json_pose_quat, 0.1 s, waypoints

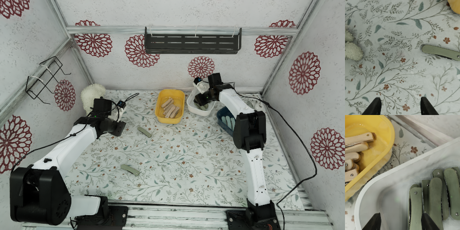R 593 -120 94, 50 41 -76, 63 -78 0, 49. L 356 288 145, 58 -2 -81, -33 -92 -21, 45. Camera -102 6 792, 63 3 -77, 3 -100 -1
{"right": {"position": [0.593, -0.120, 0.094], "rotation": [0.117, -0.884, -0.313, -0.326], "gripper": 0.049}, "left": {"position": [0.356, 0.288, 0.145], "rotation": [0.053, -0.932, 0.195, -0.300], "gripper": 0.045}}

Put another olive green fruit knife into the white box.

{"right": {"position": [0.566, -0.081, 0.113], "rotation": [0.111, -0.891, -0.300, -0.323], "gripper": 0.048}, "left": {"position": [0.345, 0.288, 0.137], "rotation": [0.049, -0.935, 0.200, -0.288], "gripper": 0.046}}
